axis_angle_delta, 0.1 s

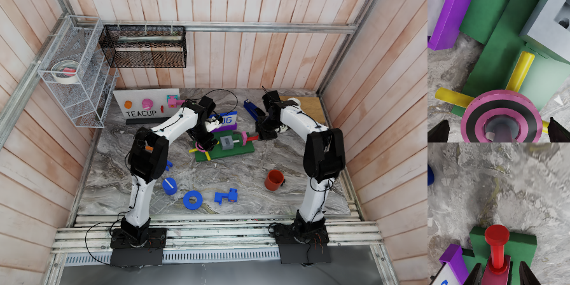R 409 -186 82, 19 20 -96, -96 -18 -23, 38. L 381 62 72, 10 -14 -99, -77 -64 1, 93. Camera -180 50 950, 54 -3 -84, -3 -100 2

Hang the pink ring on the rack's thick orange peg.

right gripper: 3.9
left position: -0.3 0.1 -0.9; rotation: 0.85 0.42 0.30 0.8; gripper: 9.3
